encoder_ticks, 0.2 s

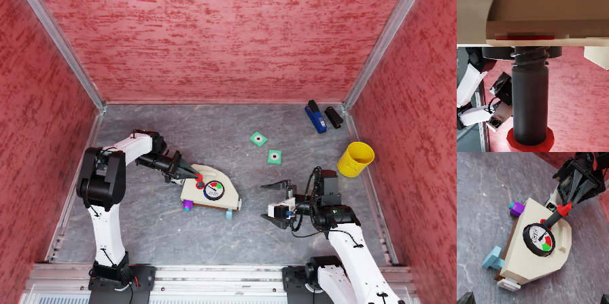R joints 4 52 31 -28 -64 -82, 194 -141 187, 23 91 -35, 83 1 55, 80. L joints -10 125 85 -78 78 -61, 308 82 135, -27 -94 -18, 96 -28 0, 9. Camera -83 -38 924, 52 1 -85, 1 -100 -1
2095,2644,2400,1734,1322,1115,80,1937,3466,3010,1156,2939,1359,9

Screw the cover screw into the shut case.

2095,2644,2400,1734,1322,1115,80,1936,3474,3009,1157,2938,1356,0
